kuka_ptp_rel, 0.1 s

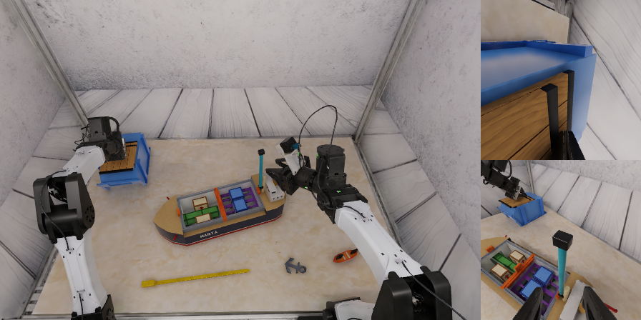R joints 9 73 55 -7 -35 -17, 368 -155 261, 66 67 -35, 72 -69 2, 43. L joints 8 127 104 -18 0 -89, 602 395 129, 75 11 -65, 65 8 76, 0. Camera -136 -49 865, 66 -1 -75, -2 -100 -1

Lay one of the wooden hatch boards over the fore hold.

R: GRIP(42.9)
L: PTP_REL {A1 0.04, A2 0.00, A3 -0.05, A4 0.05, A5 0.03, A6 0.02}
